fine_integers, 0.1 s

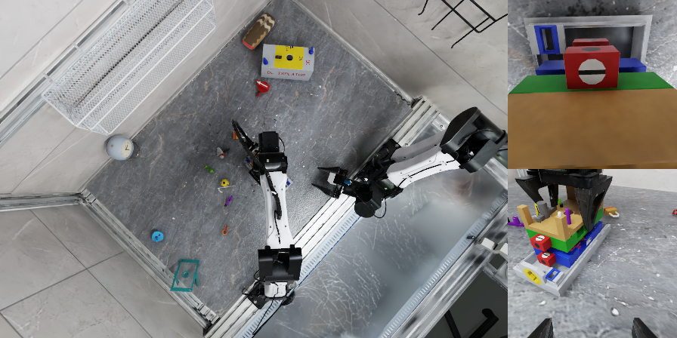R 145 -90 72, 87 37 -32, 39 -92 0, 60. L 297 15 69, 0 0 -100, -8 -100 0, 72. Camera 289 91 928, 5 -5 -100, -73 -68 0
14504,-8999,7192,-23352,-4722,-16751,5982,29749,1460,6882,-31379,1283,71,7192

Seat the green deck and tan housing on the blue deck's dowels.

14504,-8998,7192,-23346,-4705,-16755,5956,29849,1558,6277,-31361,1233,114,3068
